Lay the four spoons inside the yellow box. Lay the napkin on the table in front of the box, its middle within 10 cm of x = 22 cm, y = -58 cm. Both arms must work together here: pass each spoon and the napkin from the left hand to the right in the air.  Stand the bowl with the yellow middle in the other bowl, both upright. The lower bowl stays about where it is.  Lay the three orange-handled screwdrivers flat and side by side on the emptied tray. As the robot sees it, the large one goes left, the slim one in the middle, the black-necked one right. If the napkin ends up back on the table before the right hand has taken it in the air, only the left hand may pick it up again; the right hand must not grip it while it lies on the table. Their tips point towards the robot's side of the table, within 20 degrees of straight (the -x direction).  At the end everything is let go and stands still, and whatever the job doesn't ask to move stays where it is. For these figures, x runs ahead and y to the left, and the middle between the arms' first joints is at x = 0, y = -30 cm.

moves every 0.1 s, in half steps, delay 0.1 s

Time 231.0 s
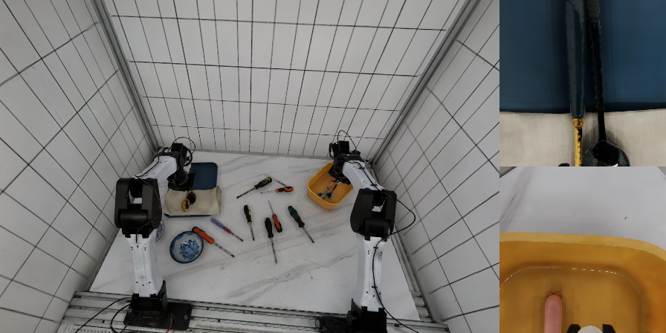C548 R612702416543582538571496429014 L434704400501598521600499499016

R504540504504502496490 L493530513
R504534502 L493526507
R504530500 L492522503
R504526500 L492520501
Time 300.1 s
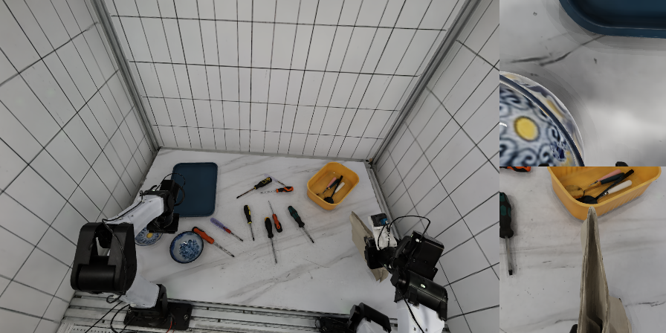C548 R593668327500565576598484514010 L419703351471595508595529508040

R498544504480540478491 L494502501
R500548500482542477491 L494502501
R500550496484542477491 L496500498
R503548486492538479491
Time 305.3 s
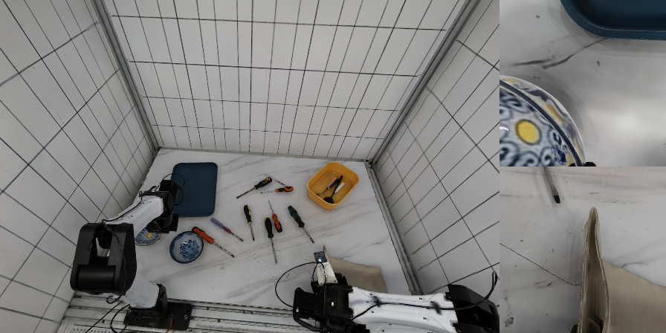C548 R569698311530563571590457501010 L419704351470595509595529508004

R464506527518492494491 L506432503
R455506532522490498491 L515410507506498501497
R449504535524488498491 L520404504506498501497
R455502532522488498491 L537418489
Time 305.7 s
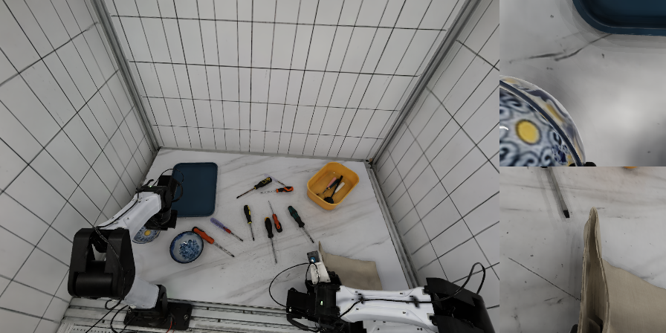C548 R565699314531557576588452500010 L420696351471595509595529508004

R460500528520490500491 L548432478
R472498519514492501491 L560452469
R481498512508494501491 L565462466500494502497
R489498507506496499491 L567472466502492504497
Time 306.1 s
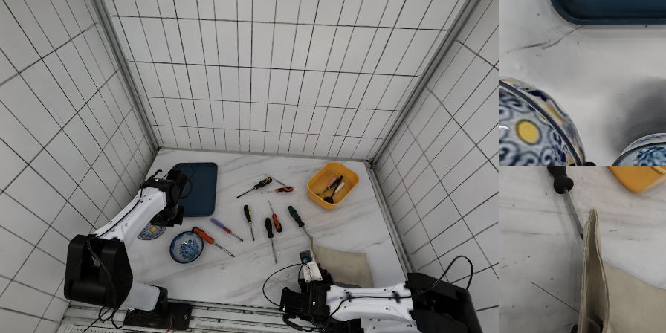C548 R560700318527551582588452500010 L429687348471595510596528505004

R494498505 L567478468504490504497
R496498502 L570480472504488504497
L568482474504488504497
L566484476504488504497
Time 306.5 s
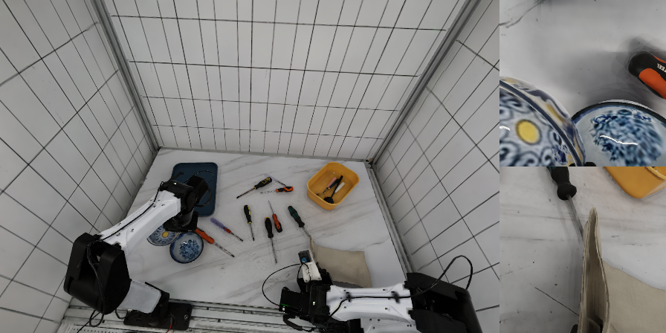C548 R559699318526549583588453500010 L442686343472595510596528504004

L558490477502488504497
L544494480501488506497
L535494483499490506497
L531494485499490506497
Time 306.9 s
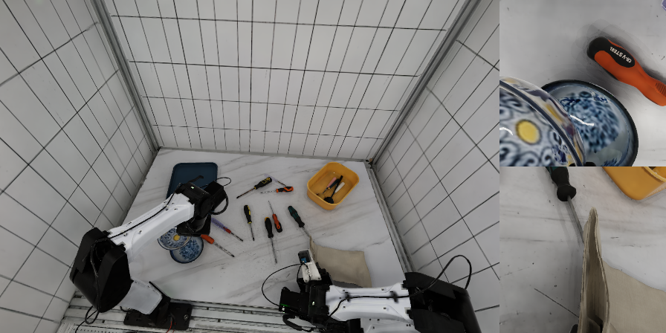C548 R559699319527549583588452500010 L452685339472595511596528506004

L527494486498492504497
L523494486498494504497
L517494488498496504497
L513494491496496504497
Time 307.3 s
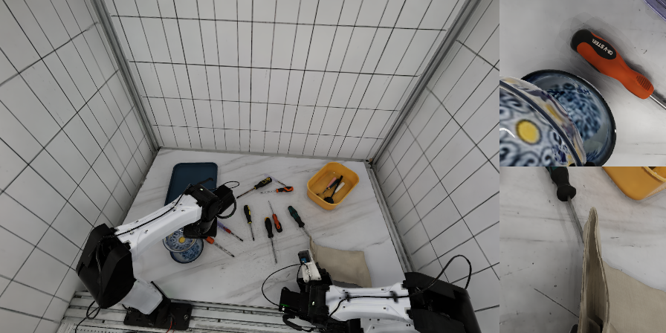C548 R559699319527549583588452500010 L457685338471595512596528508004

L511494491496496504497
L513494491497496506497
L515494489497498506497
L513494489497498506497
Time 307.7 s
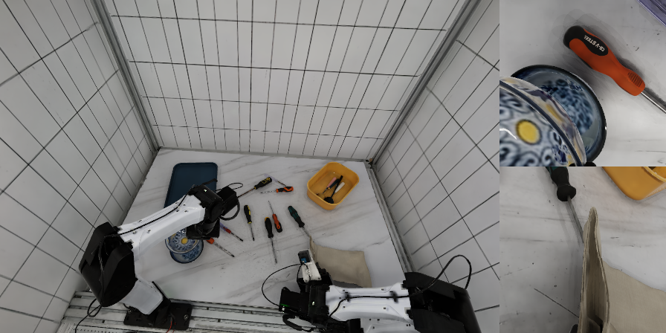C548 R559699319527549583588452500010 L459685337471595512596528509004

L505494492496498504497
L499494494494498505497
L497494494495498506497
L497494494495498506497
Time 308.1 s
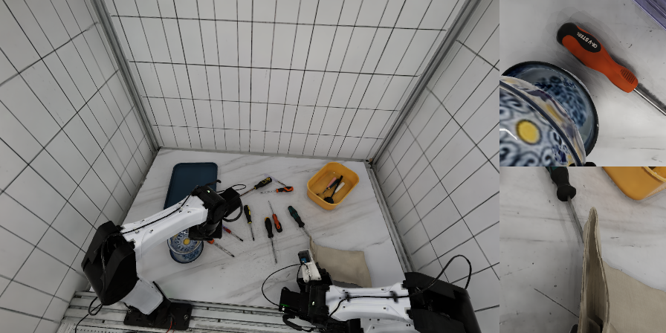C548 R559699319527549583588452500010 L461685337472595512596528509004

L497494494497498506497
L497496494
L498496496
L498498498
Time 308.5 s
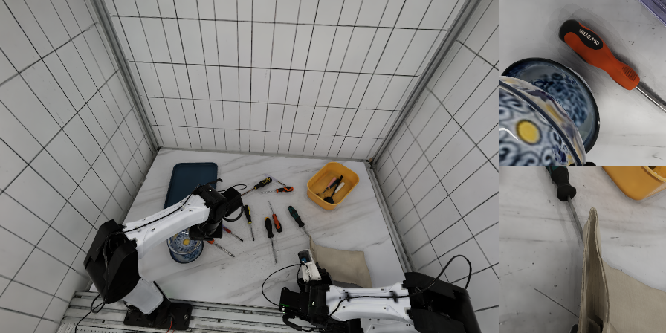C548 R559699319527549583588452500010 L461685336470595510595529510004

hold
hold
hold
hold
